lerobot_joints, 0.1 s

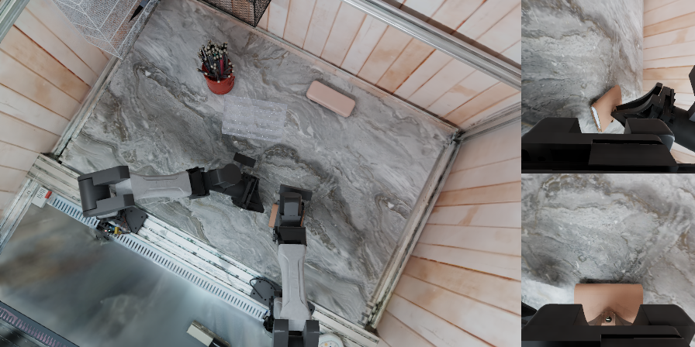R joints 26 80 43 -34 4 10, 221 -199 32, 31 9 -95, 27 -96 0, 18. L joints -49 108 53 19 23 -63, 217 -105 63, 20 -82 -54, -7 -56 83, 18. Camera 188 -124 1182, 12 6 -99, 47 -88 0
{"right_j1.pos": 26.3, "right_j2.pos": 80.4, "right_j3.pos": 43.3, "right_j4.pos": -34.2, "right_j5.pos": 3.7, "right_j6.pos": 9.9, "right_grip.pos": 24, "left_j1.pos": -49.4, "left_j2.pos": 107.7, "left_j3.pos": 52.6, "left_j4.pos": 19.3, "left_j5.pos": 22.6, "left_j6.pos": -63.4, "left_grip.pos": 25}

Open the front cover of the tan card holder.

{"right_j1.pos": 26.4, "right_j2.pos": 79.2, "right_j3.pos": 42.8, "right_j4.pos": -33.0, "right_j5.pos": 3.9, "right_j6.pos": 10.4, "right_grip.pos": 2, "left_j1.pos": -52.1, "left_j2.pos": 115.8, "left_j3.pos": 60.7, "left_j4.pos": 19.2, "left_j5.pos": 20.8, "left_j6.pos": -65.5, "left_grip.pos": 15}
